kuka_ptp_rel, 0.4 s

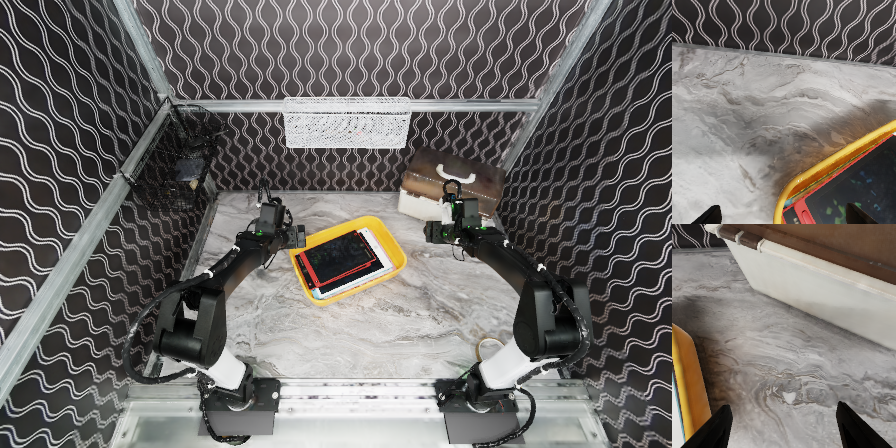R joints 5 94 66 -20 -1 5, 444 -264 143, 67 7 -74, 3 -100 -6, 73. L joints -13 92 63 -19 -2 -15, 422 215 141, 65 -11 -75, -1 -99 14, 94. Camera -119 58 882, 62 0 -78, 1 -100 0

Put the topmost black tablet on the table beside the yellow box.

R: PTP_REL {A1 1.97, A2 8.72, A3 16.02, A4 -15.01, A5 -3.01, A6 -2.88}
R: GRIP(64.0)
L: PTP_REL {A1 -4.77, A2 8.94, A3 14.75, A4 -15.66, A5 0.32, A6 -7.33}
